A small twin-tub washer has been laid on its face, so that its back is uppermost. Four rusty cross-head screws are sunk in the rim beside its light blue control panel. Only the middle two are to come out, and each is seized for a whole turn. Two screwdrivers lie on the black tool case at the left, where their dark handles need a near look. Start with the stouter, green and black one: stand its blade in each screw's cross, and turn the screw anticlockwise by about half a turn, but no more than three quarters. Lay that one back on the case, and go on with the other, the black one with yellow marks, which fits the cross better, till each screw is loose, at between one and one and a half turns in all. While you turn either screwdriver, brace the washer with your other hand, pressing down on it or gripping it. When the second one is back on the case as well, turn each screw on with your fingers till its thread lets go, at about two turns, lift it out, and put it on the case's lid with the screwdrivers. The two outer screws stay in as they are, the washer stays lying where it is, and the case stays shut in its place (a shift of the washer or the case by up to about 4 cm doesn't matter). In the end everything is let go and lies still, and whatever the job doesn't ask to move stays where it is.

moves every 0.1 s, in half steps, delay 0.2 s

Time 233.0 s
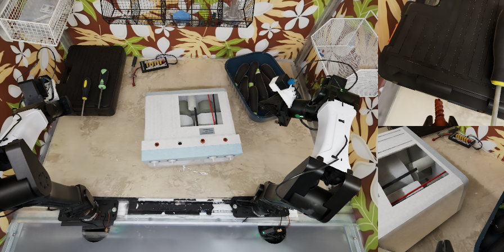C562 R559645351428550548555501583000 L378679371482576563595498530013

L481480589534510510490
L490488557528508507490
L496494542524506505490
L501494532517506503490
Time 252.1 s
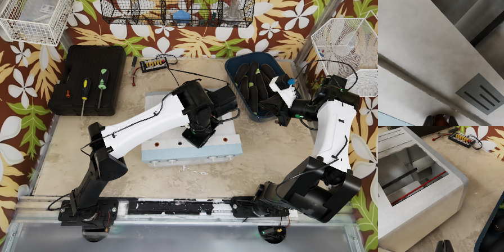C562 R559645351428550548555501583000 L512660324513599506564487576013

L500480500504502495490
L500484500
L499486498
L500486500
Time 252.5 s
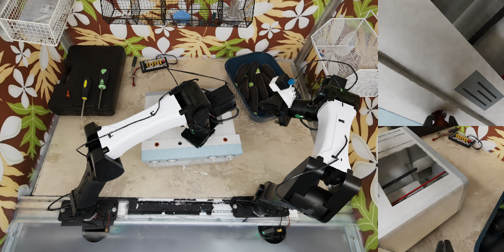C562 R559645351428550548555501583000 L512659324515599507564485575013

L500486500
L500486500
L500486500
L500488500
L500492500
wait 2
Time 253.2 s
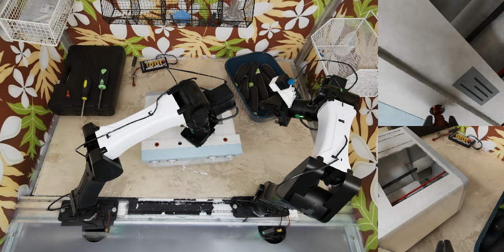C562 R559645351428550548555501583000 L512658324516598508564483575013

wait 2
L498494501502500499490
L500486500502500496490
L500478500504500495490
L500472500504500492490
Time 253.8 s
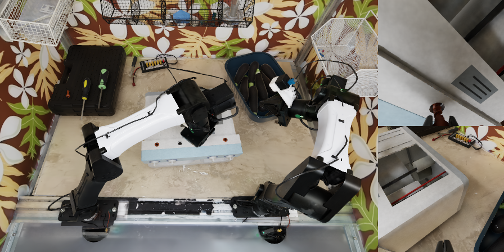C562 R559645351428550548555501583000 L512657324517598508564483575013

L498472501504500492490
L498476501502500493490
L481450514520524483490
L462426526539548472490
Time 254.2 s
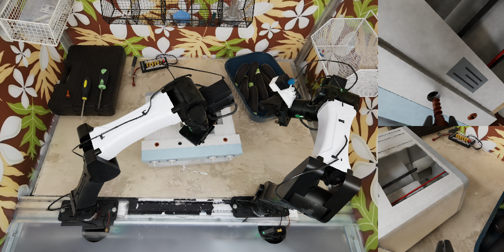C562 R559645351428550548555501583000 L512653324521597510563479575013

L434438573545548477490
L429456624547538480490
L430496655544526492490
L429534654538522504490
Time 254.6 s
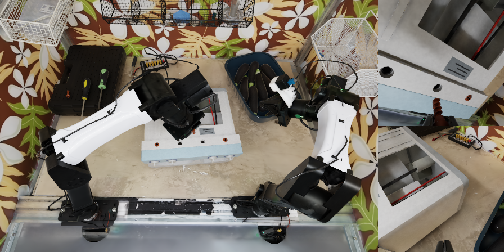C562 R559645351428550548555501583000 L502642329533592520571462559013

L420536638535524511490
L410518628539524509490
L396504616541522509490
L388502607543522511490
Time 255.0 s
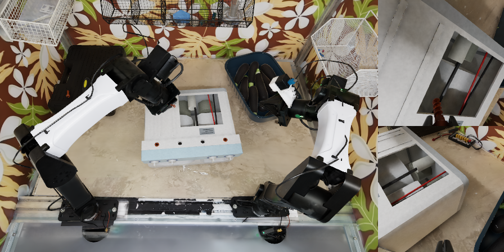C562 R559645351428550548555501583000 L485645353532589534575455548013

L381508597541522515490
L376514591541522519490
L370528580539520523490
L368534570539520526490
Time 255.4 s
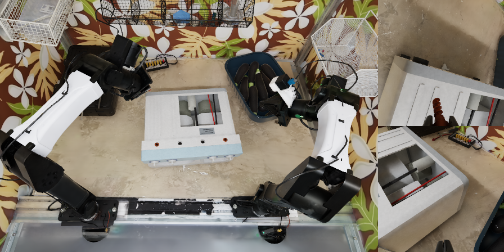C562 R559645351428550548555501583000 L462646368526584548580453537013

L365536559538518529490
L363534553539518533490
L361532540537518537490
L358530532537516540490
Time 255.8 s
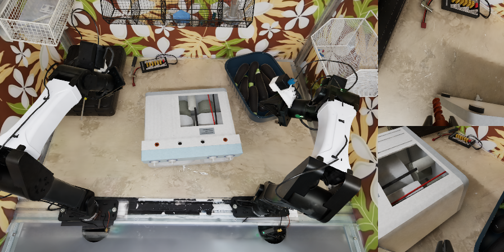C562 R559645351428550548555501583000 L436653376515580558588462529013

L355530519535516544490
L354530508534514547490
L355528495531514552490
L356526486529512553490
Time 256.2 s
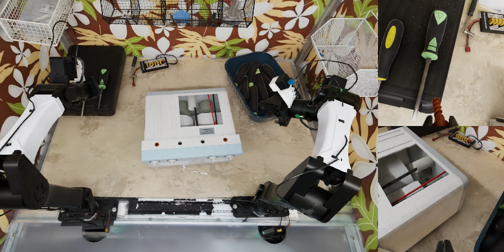C562 R559645351428550548555501583000 L410661376500575567594478525013

L392526529524514539490
L429528572519516526490
L459532607517516513490
L470540614515514507490
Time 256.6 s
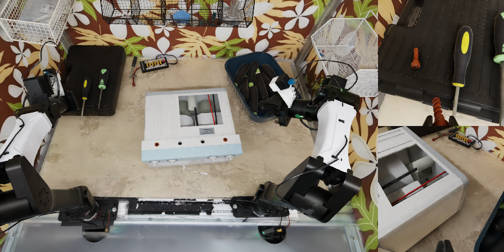C562 R559645351428550548555501583000 L386668372484569571597497524013

L479530593518510504490
L485526568520508503490
L493520545516506501490
L496522532514506499490
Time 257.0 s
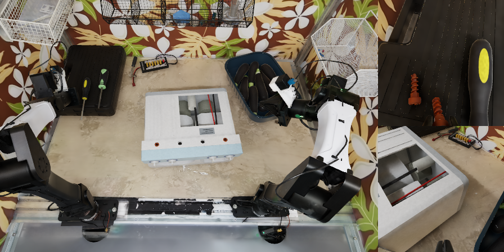C562 R559645351428550548555501583000 L382678384485568572598501519014

L498522521509504498490
L501520514508504497490
L503522510505504496490
L503522508505504496490
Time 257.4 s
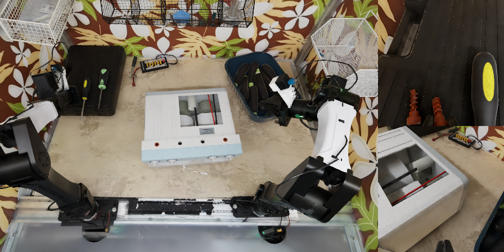C562 R559645351428550548555501583000 L381678388485564575598501519014

L503524508502504496490
L504526505502504496490
L504522505
L502510503
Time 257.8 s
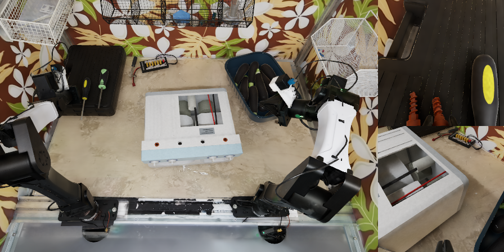C562 R559645351428550548555501583000 L381679388485564576598501518014

L501498504
L501496504
hold
hold
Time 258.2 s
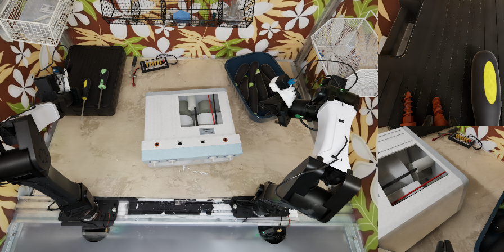C562 R559645351428550548555501583000 L381681389487563576599500517014

hold
hold
L499504498497500500517
L499506498497500500517
L501486492500500500514
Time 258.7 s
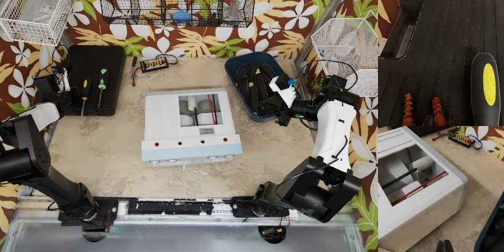C562 R559645351428550548555501583000 L381681389487563577599500517015

L504464485
L510446466
L516426451
L525422429501500502512
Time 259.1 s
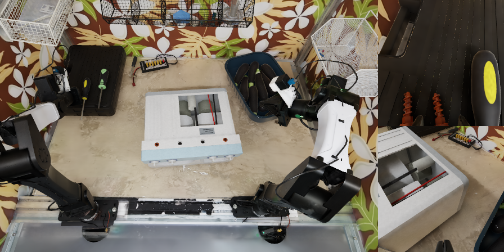C562 R559645351428550548555501583000 L382680388487563576599500517029

L534438411497500500512
L542458398493500498515
L545466395490500497509
L532482425490500497500
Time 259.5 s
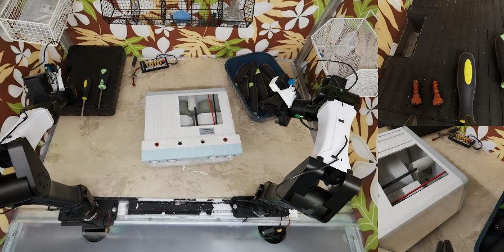C562 R559645351428550548555501583000 L385667379486560579599500517043

L519496454492498499500
L511512477490498497500
L508518484490498497500
L506510488493498498500
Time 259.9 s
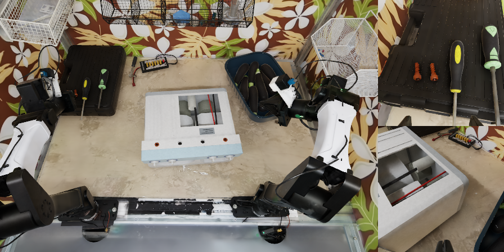C562 R559645351428550548555501583000 L388662370487560579599500517049

L505508489
L504504492
L502500493
L500498497
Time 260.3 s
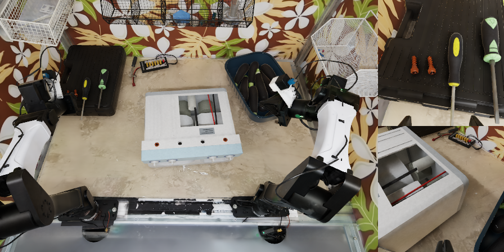C562 R559645351428550548555501583000 L389664369488563577599499516049

L499494498
L500494500
L500496500
hold
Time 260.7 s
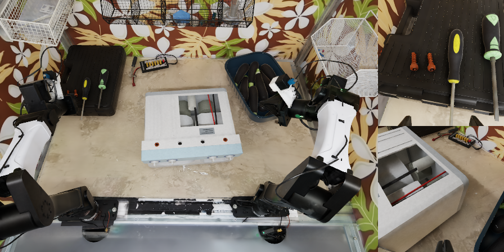C562 R559645351428550548555501583000 L389665368487564576598499517049

hold
hold
hold
hold
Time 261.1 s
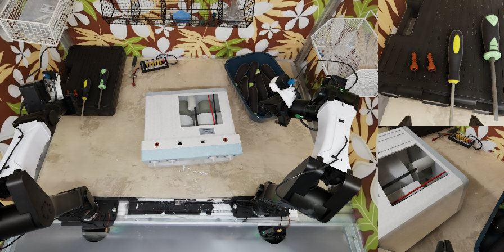C562 R559645351428550548555501583000 L389664368487563576598499517049

hold
hold
hold
hold
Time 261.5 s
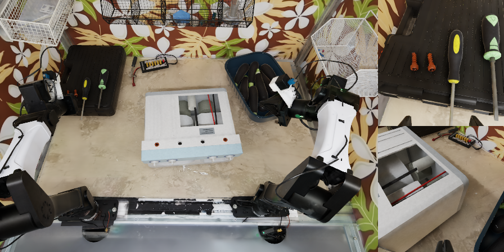C562 R559645351428550548555501583000 L389664368487563576598499517049

hold
hold
hold
hold
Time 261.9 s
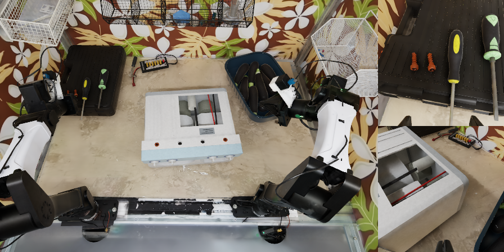C562 R559645351428550548555501583000 L389664368487563576598499517049

done
